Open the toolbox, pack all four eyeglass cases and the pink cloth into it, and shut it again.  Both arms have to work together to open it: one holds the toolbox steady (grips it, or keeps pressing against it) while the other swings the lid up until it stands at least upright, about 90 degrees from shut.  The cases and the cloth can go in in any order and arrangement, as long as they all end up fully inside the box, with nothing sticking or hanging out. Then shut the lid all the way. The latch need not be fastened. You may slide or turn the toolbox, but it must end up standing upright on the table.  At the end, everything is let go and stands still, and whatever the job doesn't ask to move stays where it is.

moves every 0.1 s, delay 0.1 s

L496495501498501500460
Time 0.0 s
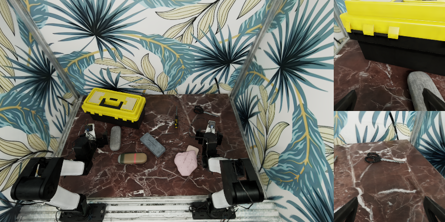C554 R559707368524537590597495476095 L400709366496534594600502504095

L493491502497502500460
L489483504496503500460
L488476508496504500460
L487476510493507501460
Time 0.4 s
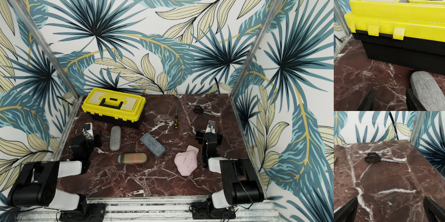C554 R559707368524537590597495476095 L396705367496537593600501504027

L487479509490508501473
L485481510487510501490
L485481510486511500500
L483480513485513500500
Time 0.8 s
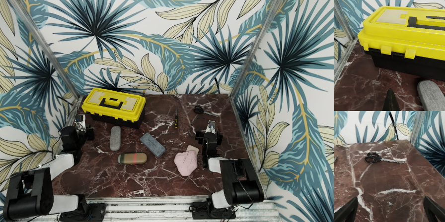C554 R559707368524537590597495476095 L388696373499543590600502500000

L483480514484514500500
L484486517483515500500
L485492518482515500500
L487497518482515500500
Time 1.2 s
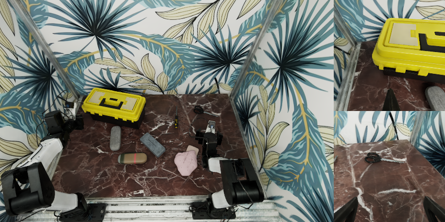C554 R559707368524537590597495476095 L379686382506552585599504490000

L488497518484514499500
L489498519485514499500
L490499520486513499500
L493501518488511499500
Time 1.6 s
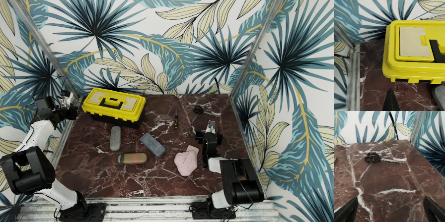C554 R559707368524537590597495476095 L372682392514562577598504480000

L496504513490510498500
L499506507492508498500
L499505506493506498500
L499503506495505498500
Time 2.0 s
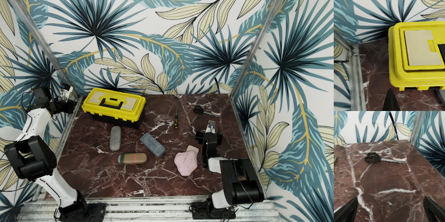C554 R559707368524537590597495476095 L370682397518568571596503473000

L499501508496505498500
L499502509497505498500
L499502509497504498500
L499504509497504498500
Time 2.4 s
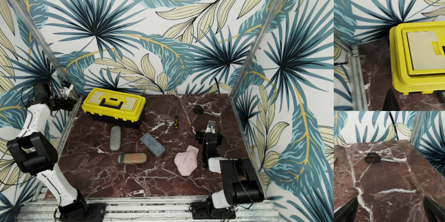C554 R559707368524537590597495476095 L368682401520570569596502471000

L499503509497504498500
L499504510497504498500
L500504510497504498500
L501505510497504498500
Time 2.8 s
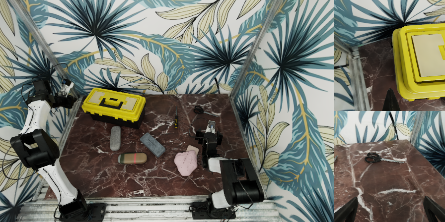C554 R559707368524537590597495476095 L367683405520571567595502469000

L502506510498503498500
L502507511498503498500
L503507511498503498500
L503506509498503498500
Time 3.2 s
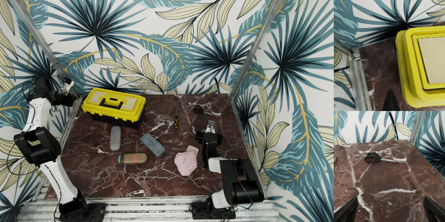C554 R559707368524537590597495476095 L365684409520572567595502469000

L504506506498503498500
L504506505498503498500
L505506507499503498500
L505506508499503498500
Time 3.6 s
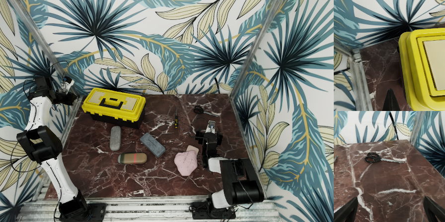C554 R559707368524537590597495476095 L364685411521572566595502469000

L506507508499503498500
L506505505499503498500
L507504502499502498500
L506503501499502498500
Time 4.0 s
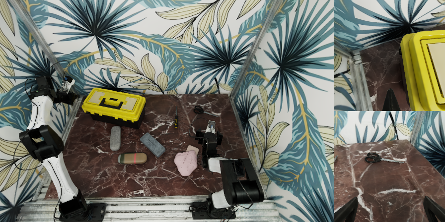C554 R559707368524537590597495476095 L364686413521572566595501468000

L506502501499502498500
L506502501499502498500
L506502501499502498500
L505503501
L504503500
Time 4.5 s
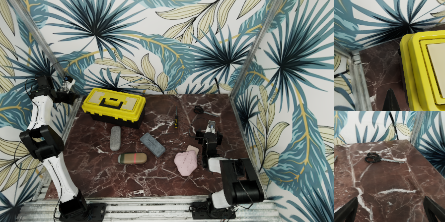C554 R559707368524537590597495476095 L365686413522572565595501467000

L502502500
L501500500
hold
hold
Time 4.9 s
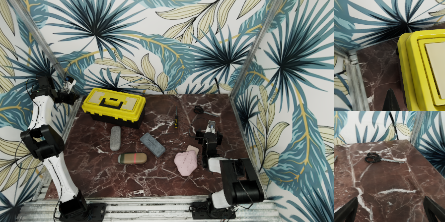C554 R559707368524537590597495476095 L366687413524572565594499467000

hold
hold
hold
R487491501499494500460 L502503499
R475483502497489499460 L505507498
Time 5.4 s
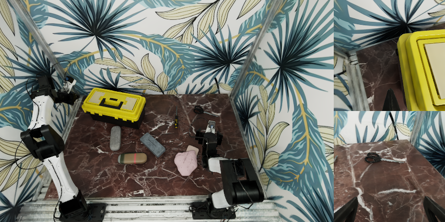C554 R559708368524537590597495476076 L366687413524572565594499466000

R476482503498489499478 L505507498
R471475505498487499500 L508504497
R468478504496486499500 L508494499503500502500
R462476503494483499500 L508492498504499502500
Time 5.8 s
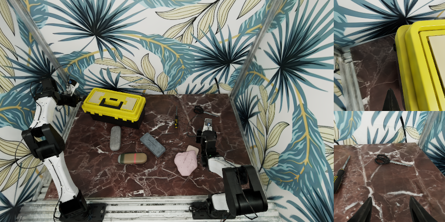C554 R551702369513539591599494488054 L368695412526575562594496465000

R459473503494482499500 L509487498504499502500
R459475502494482498500 L509482498505498502500
R460478500493482498500 L508480500506497503500
R460479499493481498500 L508481499505497503500
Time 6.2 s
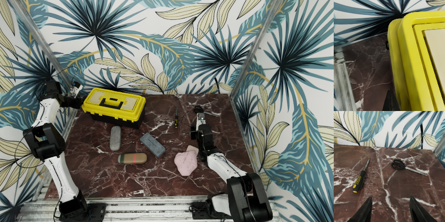C554 R538693371497542591600493506054 L371697412526574561593497464000

R460477500493481498500 L509482499504497502500
R459475499494481498500 L512484499503498501500
R458474499494481498500 L516485498
R457477499494481498500 L519486497502500500500
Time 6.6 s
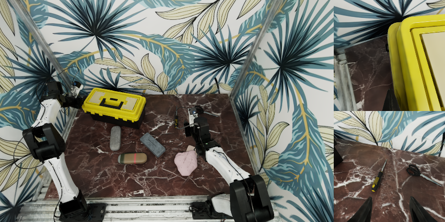C554 R526685372482546587597492524054 L372696413524573563594499465000

R459481499493481498500 L521486497
R458485500492481497500 L524487497501502500500
R458486499492480497500 L525488496501502499500
R457485499493481497500 L526488496501502499500
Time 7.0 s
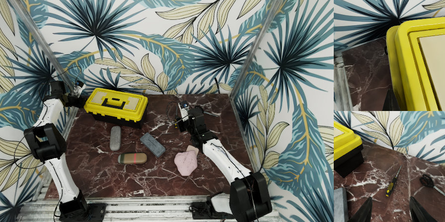C554 R513678374467550580591492542054 L377695413525573564593500463000

R456486500493481498500 L527488496501503499500
R455487501493480498500 L528488496501503499500
R456488502493480498500 L528488496501503499500
R455491502493480497500 L529488496501503499500
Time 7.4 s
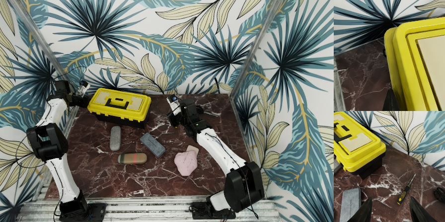C554 R500672377454555570581494558054 L383696414527573562592500460000

R454493502493480497500 L529487497501503499500
R455496503494481497500 L529486497501503499500
R455499504494481497500 L529485498501504499500
R455502504494482497500 L530485498501504499500
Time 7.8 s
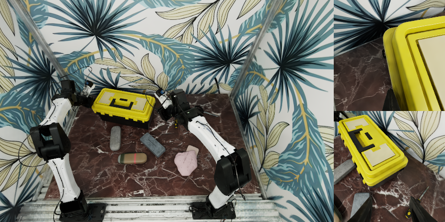C554 R486670381444559559570495571054 L389696414529574561590500457000

R461502503494484498500 L527485498501503499500
R461505503494484498500 L529485500502504498500
R461506503494483498500 L532485502502504498500
R470505501495487499500 L526485501502503498500
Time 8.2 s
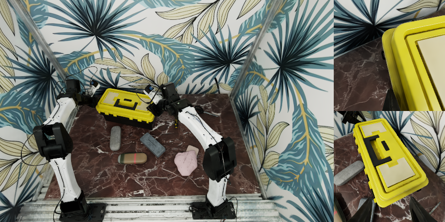C554 R473670385438561548559496581054 L396696415531574560588500453000

R472509499495488498500 L528486503501504498500
R473510498495489498500 L530489504501504498500
R471508502496489499500 L532491505500505498500
R473511500496490499500 L535500504498505498500
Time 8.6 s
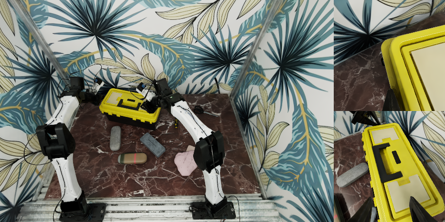C554 R465672389434563541551497586054 L404691417534572561586503449000

R479513498495491498500 L530505504497504498500
R482511497496493499500 L527506502497504498500
R488507496496494499500 L520504500497503498500
R488508495496495499500 L518504498497502498500
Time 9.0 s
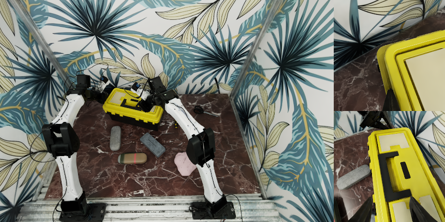C554 R460675390433565536546499589054 L410691420536572559584503445000

R487508496497495500500 L516503498497501498500
R487510497497495500500 L516503498497501498500
R489510495497496500500 L514503498497501498500
R490508496498496500500 L512504497498501498500
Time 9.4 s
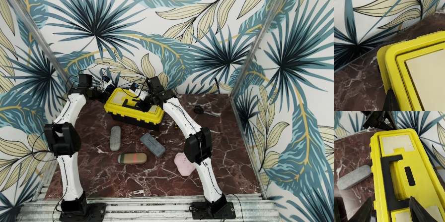C554 R457677391432565534544499590054 L412691420537572559583502445000

R490507496498496500500 L510503496
R489507497498496500500 L509504496
R488509498498496500500 L509504496
R489509496497496500500 L509504496
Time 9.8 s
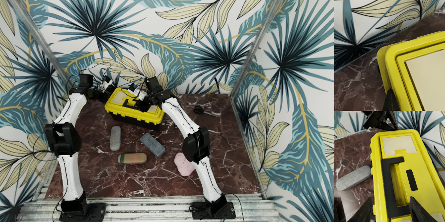C554 R456678392432565533543499590054 L412691420537572559583502445000

R492507495497497500500 L509503496
R494504494498497500500 L507502497
R495502494498497500500 L505501497
R495502494498497500500 L502501497
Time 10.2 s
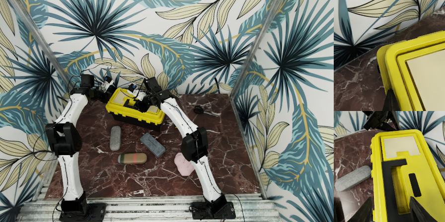C554 R455679392432565533543500590054 L414692420538572558583501444000

R495502494498497500500 L501501497
R495503495 L500500497
R497504496 L500501497
R498503498 L500501497
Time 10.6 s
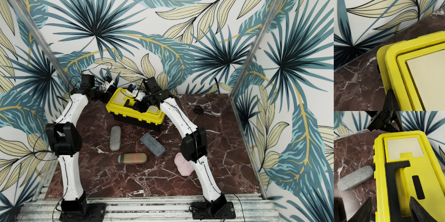C554 R454679391431566530541501591054 L415692420538572558583501444000

L500501497
L500501497
L500501497
L500501497
L500501497
L500500498
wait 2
R499507501501497501500
R497515502501493502500
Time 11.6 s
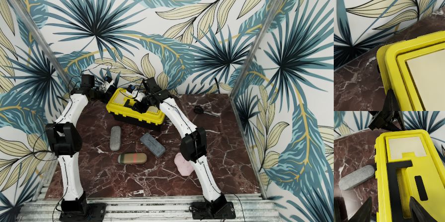C554 R453680391431566529540501592054 L415692420539572558583500444000

R496522503501491503500
R496525504501492503500
R497522504500494502500
R498517505501496502500
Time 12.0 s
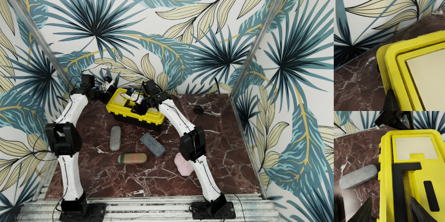C554 R450686390427565523531502595054 L415692419539572558583500444000

R499513506
R500510506
R501510505
R501511505
